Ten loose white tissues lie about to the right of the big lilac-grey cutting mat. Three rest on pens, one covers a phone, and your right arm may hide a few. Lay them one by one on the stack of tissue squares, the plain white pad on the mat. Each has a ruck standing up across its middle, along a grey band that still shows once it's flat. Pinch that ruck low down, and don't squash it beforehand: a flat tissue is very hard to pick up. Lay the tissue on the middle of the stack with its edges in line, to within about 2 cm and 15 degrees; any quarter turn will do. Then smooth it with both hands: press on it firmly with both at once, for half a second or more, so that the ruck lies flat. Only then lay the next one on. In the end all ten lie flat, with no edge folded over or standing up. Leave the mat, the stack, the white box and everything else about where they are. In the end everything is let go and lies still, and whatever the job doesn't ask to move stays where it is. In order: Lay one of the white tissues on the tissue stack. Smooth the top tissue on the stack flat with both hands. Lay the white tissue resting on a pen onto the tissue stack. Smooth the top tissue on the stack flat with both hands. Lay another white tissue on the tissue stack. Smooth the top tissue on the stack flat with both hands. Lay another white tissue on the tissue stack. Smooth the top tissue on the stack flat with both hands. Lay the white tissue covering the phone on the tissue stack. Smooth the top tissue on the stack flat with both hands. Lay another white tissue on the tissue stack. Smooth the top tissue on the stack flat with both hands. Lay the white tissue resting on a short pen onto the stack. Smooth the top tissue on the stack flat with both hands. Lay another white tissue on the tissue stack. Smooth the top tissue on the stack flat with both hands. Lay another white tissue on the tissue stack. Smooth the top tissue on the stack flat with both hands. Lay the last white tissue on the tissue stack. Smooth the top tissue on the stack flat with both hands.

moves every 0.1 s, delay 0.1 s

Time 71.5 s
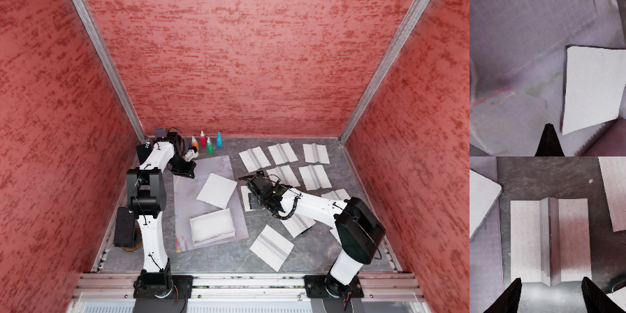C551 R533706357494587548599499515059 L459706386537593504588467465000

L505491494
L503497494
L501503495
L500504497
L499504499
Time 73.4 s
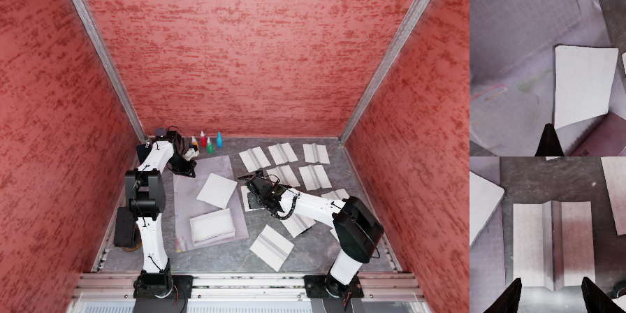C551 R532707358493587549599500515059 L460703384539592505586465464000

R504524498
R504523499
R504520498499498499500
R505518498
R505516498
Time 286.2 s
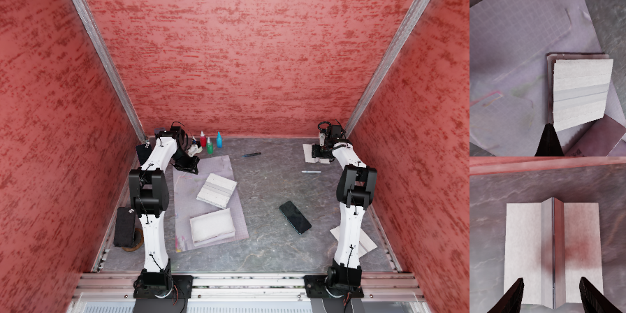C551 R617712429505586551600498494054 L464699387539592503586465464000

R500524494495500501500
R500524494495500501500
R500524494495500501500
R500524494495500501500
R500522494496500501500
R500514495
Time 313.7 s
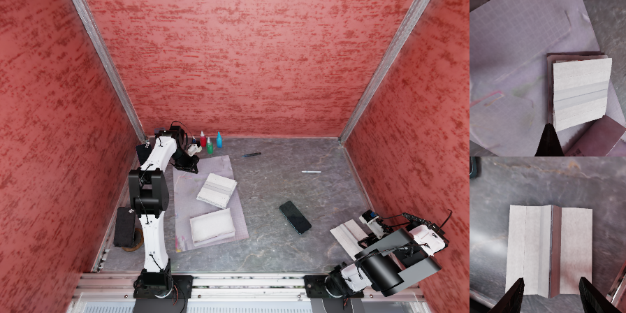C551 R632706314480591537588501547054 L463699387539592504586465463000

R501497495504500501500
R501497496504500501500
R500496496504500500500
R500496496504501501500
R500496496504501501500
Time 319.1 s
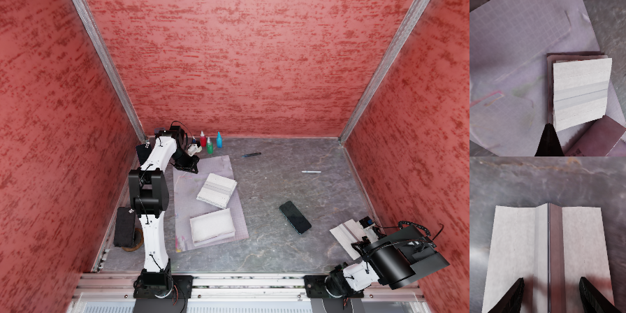C551 R631716316477584549590500543054 L463699387539592504586465463000

R499501498499500500460
R503501499499500498464
R503501498498500498484
R503501498
R503500499
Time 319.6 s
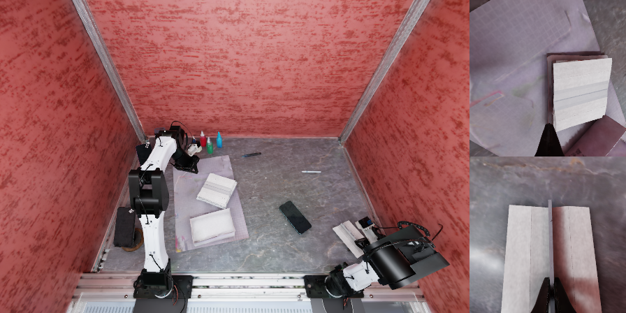C551 R630716316476584549590501543002 L463699387539592504586465463000

R503500499
R503500499
R503483499
R503465499
R503446500499498499498
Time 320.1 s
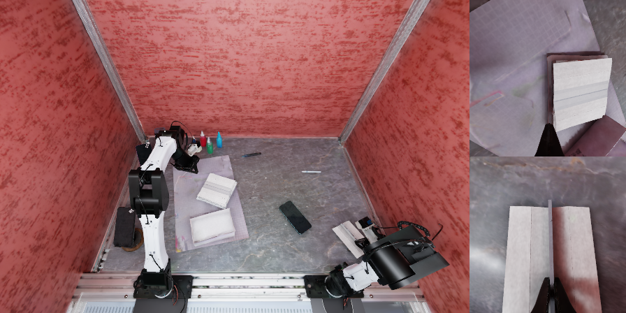C551 R630716316476584548590501543002 L463699387539592504586465463000

R502431505502497499498
R492425511503494502498
R481423514502491505498
R470438522502491506498
R465453526502492506498
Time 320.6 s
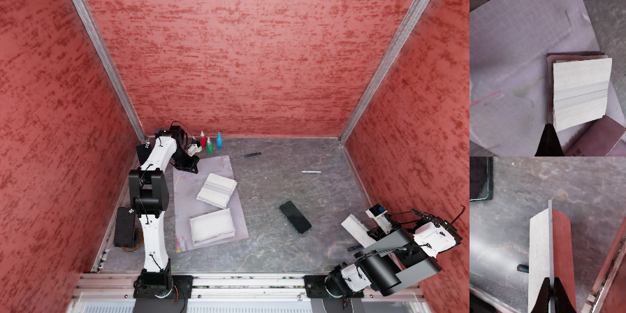C551 R632693319476586545586497550002 L463699387539592504586465463000

R461467529502495506498
R473474522503499505498
R477475526504501503498
R476477530505500503498
R470477538506498502498
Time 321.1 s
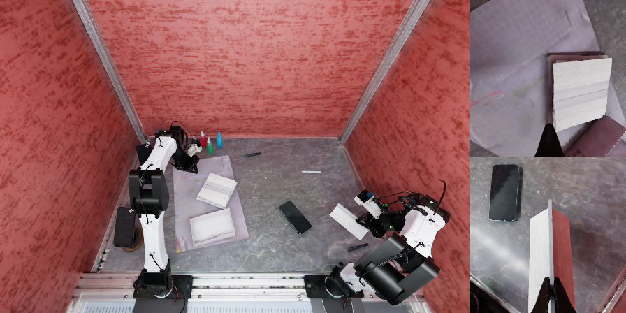C551 R620687327467586538580504560002 L463699387539592504586465463000

R480478532507500501498
R480478531508501500498
R477478531509501500498
R468477535509498500498
R476478529509500501498
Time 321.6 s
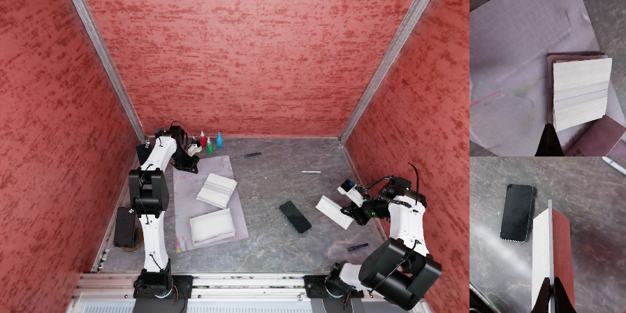C551 R607685336463586534575506566002 L463699387539592504586465464000

R475480527508501501498
R472480527508501501498
R463479529509498501498
R472479524509500502498
R473479524509501502498
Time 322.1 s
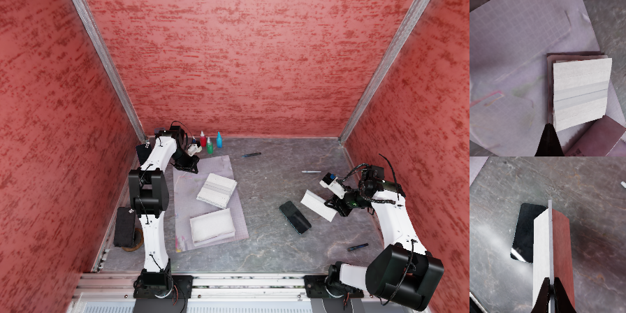C551 R594685343460586531570506571002 L463699387539592504586465464000

R469480524509501502498
R460480525509499502498
R469480522509500503498
R470480523509501504498
R467481524508500504498
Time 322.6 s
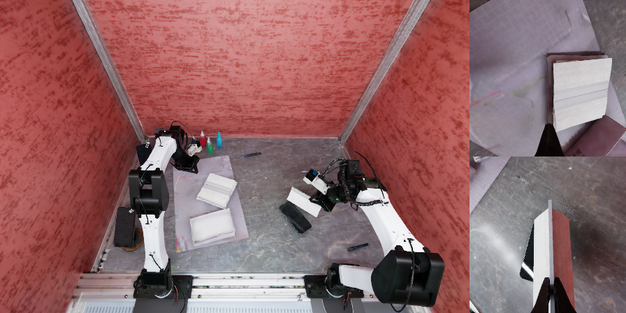C551 R581685347460586530567505574002 L463699387539592504586465464000

R457481525508498504498
R465479524509499504498
R466475527510500505498
R463474528510499506498
R455474529510497506498
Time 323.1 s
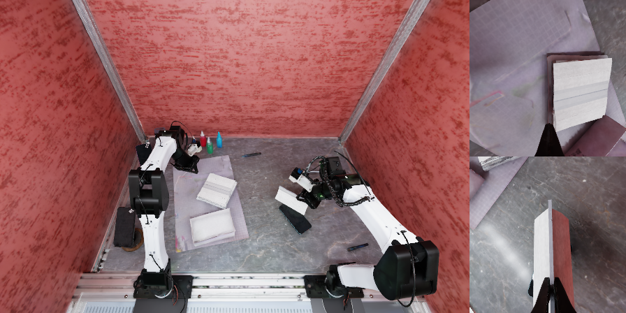C551 R568686350459587527563506577002 L463699387539592504586465464000

R463475525510498506498
R463474526510499506498
R460473527510498507498
R452473529510497507498
R459474525510497508498
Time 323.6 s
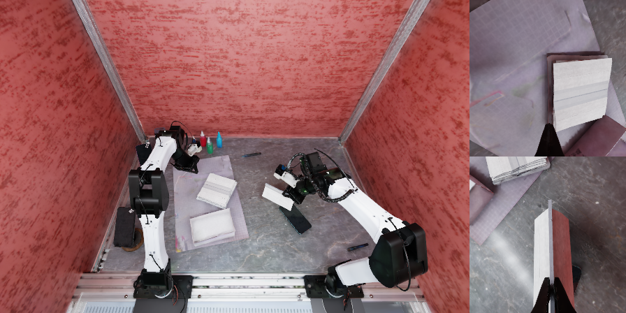C551 R554687354458587525559505581002 L463699387539592504586465464000

R460473524509498508498
R457472525509497508498
R449472527509496508498
R457473523509497509498
R458473522509497509498
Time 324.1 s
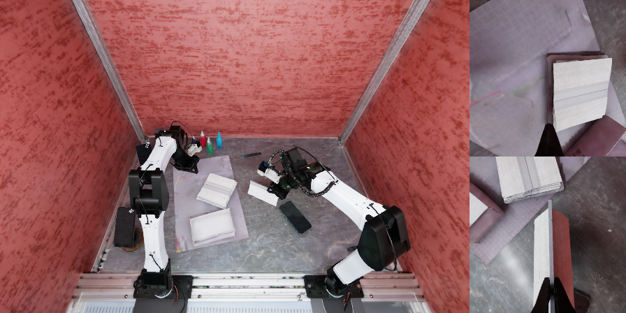C551 R539687358456587523553505585002 L463699387539592504586465464000

R456472523508497509498
R448471527509496509498
R455472522508496509498
R457473520507496509498
R455472521507496509498
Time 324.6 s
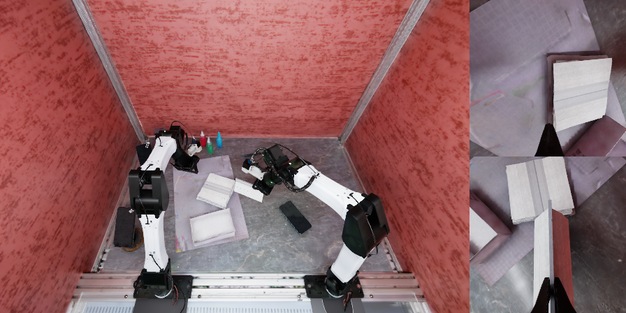C551 R525687362454586521548504588002 L463699387539592504586465464000

R448472523507495509498
R457474516506496509498
R458477514505496508498
R458478515504496508498
R452478519505496508498
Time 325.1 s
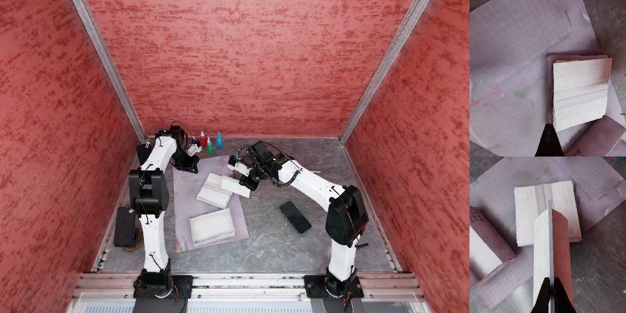C551 R511687367451585520543503590002 L463699387539592504586465464000

R458480514504496508498
R466484511503497507498
R473486511503498507498
R475486512504499508498
R476486510504499508498
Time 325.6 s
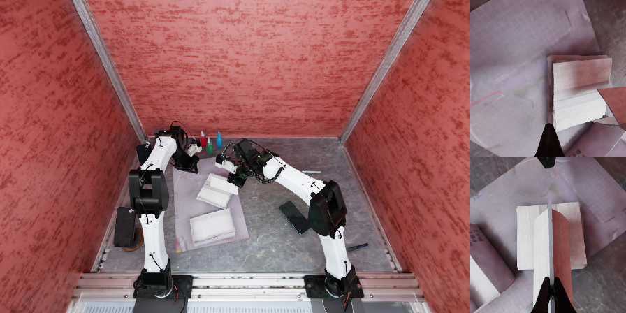C551 R499690370451585518539503592002 L463699387539592504586465464000

R476483511504499508498
R476478513505499509498
R478477513506500510498
R480478510505500509498
R479479510505499509498
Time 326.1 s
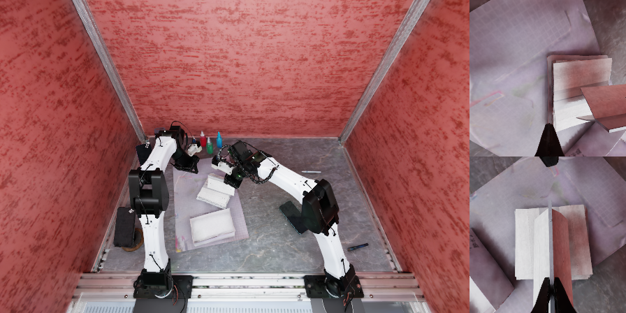C551 R496694371451586517539504592002 L463699387539592504586465464000

R478480511505499509498
R480478511505499509498
R482474511506499510498
R484471510506499510498
R484471510506499510498
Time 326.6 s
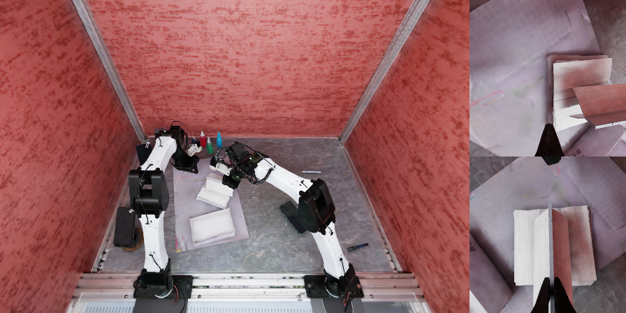C551 R494696372452586517539504592002 L463699387539592504586465464000

R484471510506499510498
R484471510506499510498
R486474508505499509498
R490481504503499507498
R495489501501499504498
R497493499
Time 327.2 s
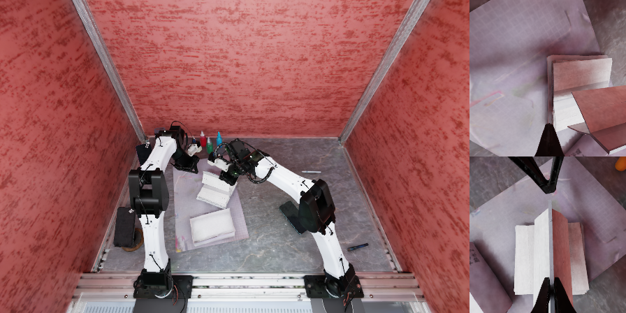C551 R491691374446582521538502592002 L463699387539592504586465464000

R499494499
R500495500
R501496500
R501496500
R501497500
R501497500
R501497500
R501497500
R501498500
R501498500
R501498500
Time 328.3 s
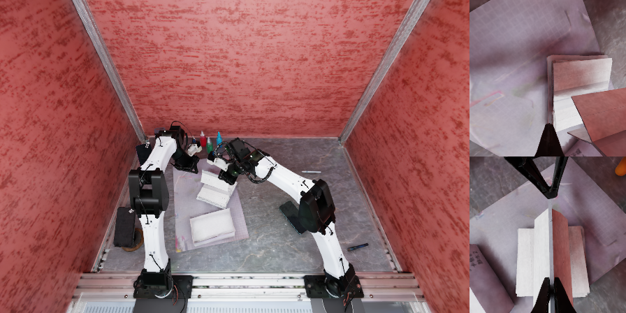C551 R490690374444581520538503593002 L463699387539592504586465464000

R501499499
hold
hold
hold
R502501499
R502502499
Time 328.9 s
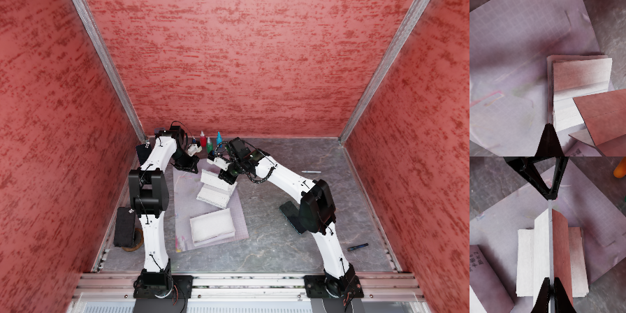C551 R490689374444580521538502593002 L463699387539592504586465464000

R502503499
R502503499
R501503499
R501517499
R501530499
R500528500
R497526504
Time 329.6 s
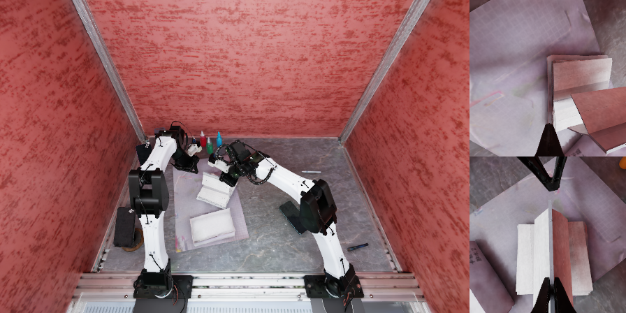C551 R491694373446582519538504592002 L463699387539592504586465464000

R494521507503500503498
R494525506503500502498
R495521505
R494518506
R494519506
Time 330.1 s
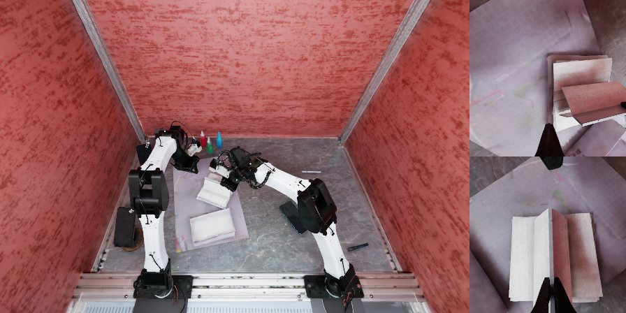C551 R491700373445581520538503592002 L463699387539592504586465464000

R496523504
R497525503
R497525503
R497525503
R497526503
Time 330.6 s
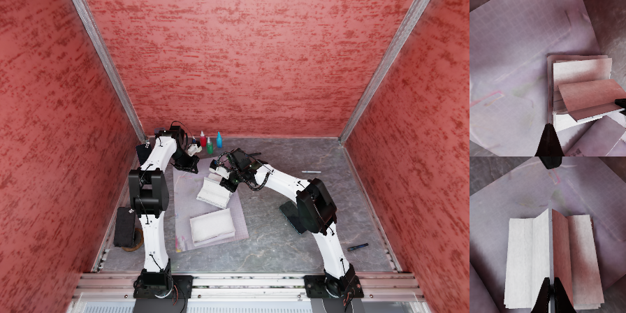C551 R491702373444580521538502593002 L463699387539592504586465464000

R497527502
R497526502
R498525502
R498524501
R498524501
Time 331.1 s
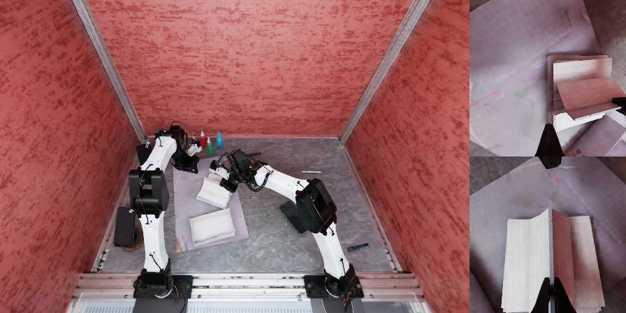C551 R491703374443579522538502593002 L463699387539592504586465464000

R499524501
R499522500498501498498
R500515499
R499505500
R499498501
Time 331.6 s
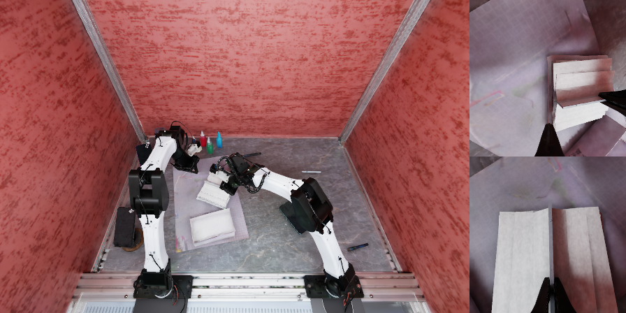C551 R491709374445581520538503592002 L463699387539592504586465464000

R499497502
R500498501
R500498501
R500498501
hold
R500498501
R500498501
R500498501
R500498501
R500498501500500500514
R500498501500500500512
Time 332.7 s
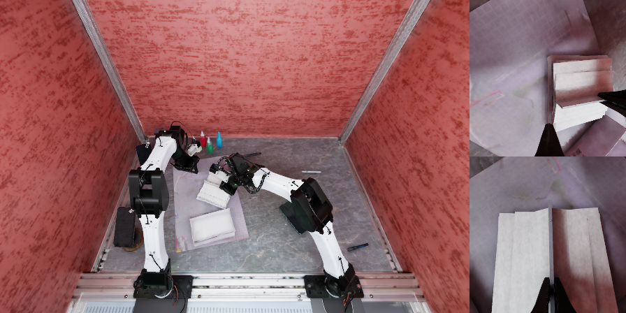C551 R490709374445581521539503592003 L463699387539592504586465464000

R500498500500500500509
hold
hold
hold
L508505496
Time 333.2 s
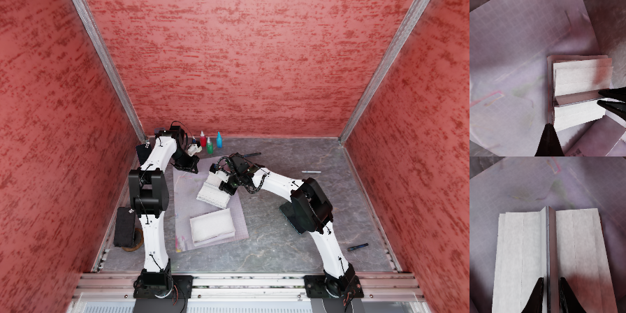C551 R490709374444580521538502592014 L463699387539592504586465464000

R501500500501500499500 L517510492
L515509492
L518502496
L516495502506499500500
L514495501506499500500
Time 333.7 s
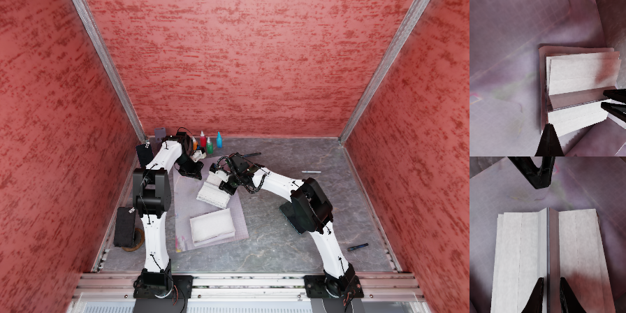C551 R490709374445581522539502592014 L468706383539592498586463465000

L512492501506499500500
L509492502506499500500
L507491503506499500500
R500500499501500500500 L506492503506499500500
L507493502505499500500
